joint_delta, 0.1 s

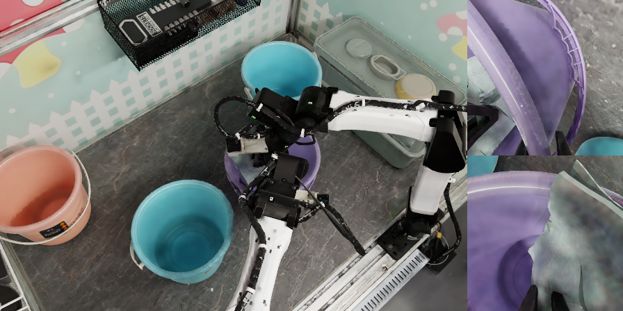R joints 33 103 90 -54 -7 -26, 344 -55 150, 26 31 -91, 87 -50 8, 9. L joints -56 92 77 -44 -8 77, 252 -14 163, 42 -34 -84, -65 54 -54, 13. Camera 7 286 962, 41 -32 -86, -62 -79 0

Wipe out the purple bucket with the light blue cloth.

R534460454517520530491 L500500500500500500487
